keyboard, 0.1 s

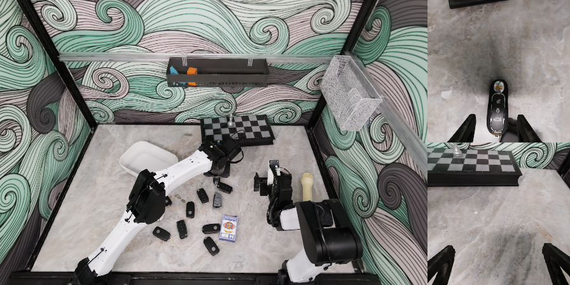R 227 796 507, 2 37 93, 100 -7 1, 94. L 18 832 546, 1 91 40, 100 1 -6, 45. Camera 887, 0 76 65, 100 0 0

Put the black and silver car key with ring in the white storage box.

L> x1
